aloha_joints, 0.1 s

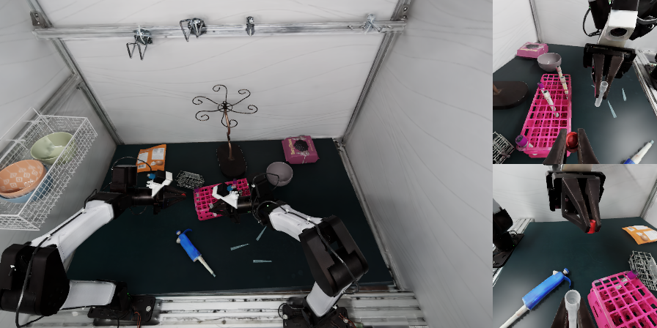R joints 32 95 52 16 -56 -23, 278 32 170, -1 96 -27, 100 1 -1, 10. L joints -3 78 49 -17 64 42, 302 139 202, 25 -92 -31, -96 -27 2, 13. Camera -112 -110 876, 64 5 -77, 6 -100 -1
[-0.054, 1.356, 0.854, -0.302, 1.113, 0.730, 0.14, 0.550, 1.666, 0.903, 0.279, -0.970, -0.400, 0.11]

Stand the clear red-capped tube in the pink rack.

[0.029, 1.300, 0.632, 0.153, 0.828, 0.415, 0.00, 0.616, 1.658, 0.839, 0.515, -0.591, -0.170, 0.00]
